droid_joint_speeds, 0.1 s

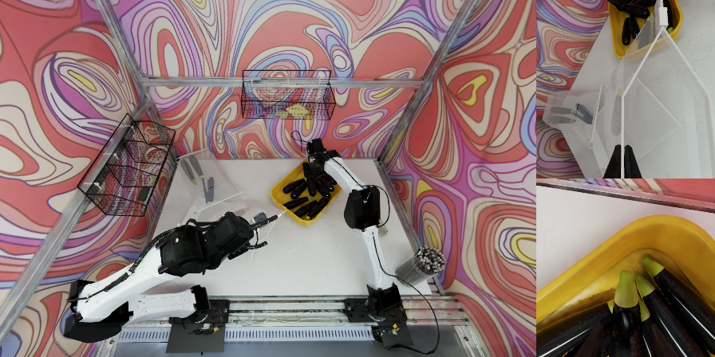R joints 17 145 136 -53 4 7, 579 -142 80, 48 6 -88, 14 -99 1, 41. L joints -68 54 73 -70 -34 10, 170 148 299, 71 -25 -66, -68 -51 -53, 1. Camera -137 73 892, 64 -1 -77, -1 -100 0

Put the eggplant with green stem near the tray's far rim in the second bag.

[-0.01, 0.25, 0.17, 0.02, -0.01, -0.01, 0.54, 0.00, 0.00, 0.00, 0.00, 0.00, 0.00, 1.00]
